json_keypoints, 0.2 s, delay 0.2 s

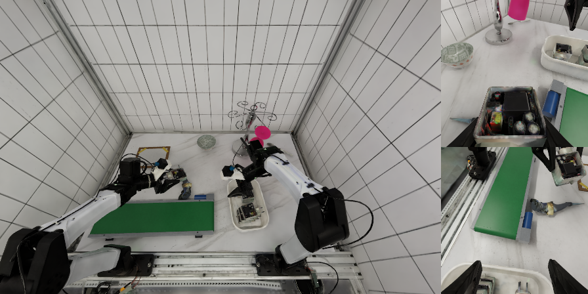R 255 -96 181, -17 75 -63, 97 23 0, 77. L 313 145 160, 44 -77 -46, -87 -49 -1, 59. Camera -54 -65 800, 65 0 -76, 0 -100 0
{"right": {"points": [275.5, -186.2, 257.3, 207.4, -106.8, 181.0, 302.4, -84.8, 181.4]}, "left": {"points": [259.9, 237.3, 215.5, 279.1, 125.6, 159.9, 347.4, 164.4, 161.0]}}

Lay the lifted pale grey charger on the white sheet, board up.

{"right": {"points": [248.7, -237.4, 239.1, 181.9, -163.6, 156.2, 277.4, -143.6, 154.4]}, "left": {"points": [288.8, 268.2, 196.0, 332.7, 166.2, 140.0, 382.2, 208.5, 139.7]}}
